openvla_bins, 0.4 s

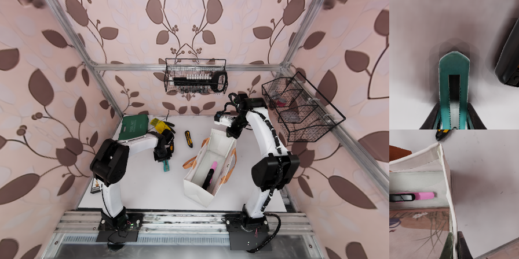R 183 29 708, -21 50 84, 49 -69 53, 4. L -190 198 852, 1 63 77, 96 -23 18, 29. Camera 798, 0 -63 -78

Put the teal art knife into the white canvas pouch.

128 128 128 128 128 128 0 134 106 91 124 141 135 0
